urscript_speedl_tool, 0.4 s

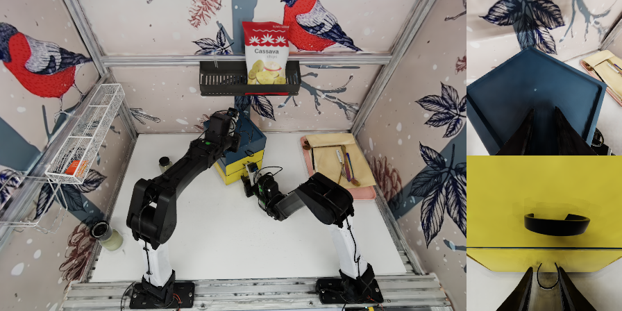R 63 847 581, -46 31 83, 87 -1 49, 38. L 4 648 635, 33 54 77, 92 1 -40, 29. Camera 883, 0 77 64, 100 -1 0

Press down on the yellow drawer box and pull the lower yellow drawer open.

speedl(in_tool([0.001, 0.003, 0.001, 0.01, -0.01, 0.00]), a=5) # right
rq_move(255) # right
speedl(in_tool([0.000, 0.000, 0.000, 0.00, 0.00, 0.02]), a=5) # left
rq_move(179) # left
